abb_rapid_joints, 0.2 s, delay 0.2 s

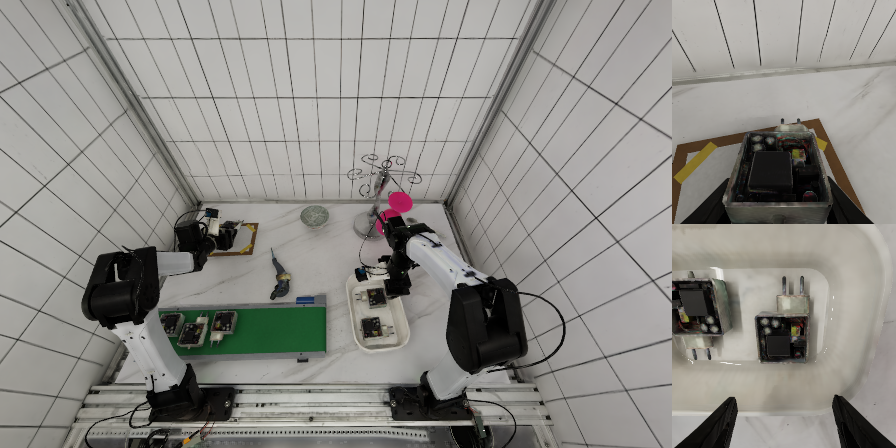R joints 12 97 72 -65 -6 -83, 290 -224 101, -2 11 -99, 100 9 -1, 73. L joints 10 117 60 27 18 10, 525 347 76, 87 -16 -47, -18 -98 1, 59. Camera -54 -65 800, 65 0 -76, 0 -100 0
T_ROB_R: MoveAbsJ [12.1,97.1,72.3,-65.4,-6.2,-82.8], vmax, fine, tool0;
T_ROB_R: g_MoveTo 73.1;
T_ROB_L: MoveAbsJ [10.4,117.1,59.6,27.4,17.9,9.5], vmax, fine, tool0;
T_ROB_L: g_MoveTo 58.7;

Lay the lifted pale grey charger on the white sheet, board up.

T_ROB_R: MoveAbsJ [12.1,97.2,72.1,-65.9,-6.1,-83.0], vmax, fine, tool0;
T_ROB_R: g_MoveTo 72.1;
T_ROB_L: MoveAbsJ [11.0,120.2,60.1,31.3,15.2,7.7], vmax, fine, tool0;
T_ROB_L: g_MoveTo 45.1;
